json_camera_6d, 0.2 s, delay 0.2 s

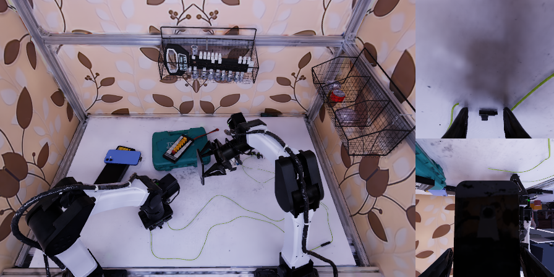R -16 93 857, -84 49 22, 27 74 -61, 71. L -176 305 887, -2 65 76, 83 -41 37, 37. Camera 895, 1 -64 -77
{"right": {"position": [-0.016, 0.093, 0.857], "rotation": [0.465, 0.458, 0.758, 0.266, 0.744, -0.613], "gripper": 0.071}, "left": {"position": [-0.176, 0.305, 0.887], "rotation": [-0.550, -0.641, 0.535, 0.835, -0.410, 0.367], "gripper": 0.037}}

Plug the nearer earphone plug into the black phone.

{"right": {"position": [-0.016, 0.094, 0.857], "rotation": [0.465, 0.457, 0.758, 0.268, 0.743, -0.613], "gripper": 0.050}, "left": {"position": [-0.178, 0.310, 0.893], "rotation": [-0.551, -0.641, 0.534, 0.834, -0.409, 0.370], "gripper": 0.036}}
